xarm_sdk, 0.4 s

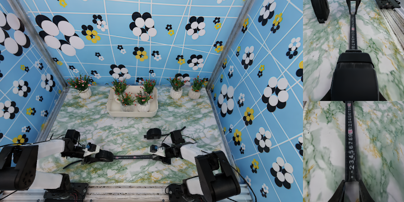R 174 -133 21, 1 74 -67, 100 -1 0, 22. L 163 162 42, 2 -87 -50, -100 -2 0, 43. Camera -101 -96 873, 62 -1 -78, 2 -100 3
right.set_servo_cartesian([173.7, -133.1, 20.7, 179.9, -47.6, 89.5])
right.set_gripper_position(200)
left.set_servo_cartesian([163.2, 162.4, 41.7, -179.5, -60.0, -89.3])
left.set_gripper_position(392)

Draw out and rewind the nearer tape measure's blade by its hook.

right.set_servo_cartesian([169.2, -133.1, 21.0, 180.1, -47.5, 90.4])
right.set_gripper_position(1)
left.set_servo_cartesian([161.2, 162.4, 40.8, -181.2, -59.8, -87.8])
left.set_gripper_position(0)
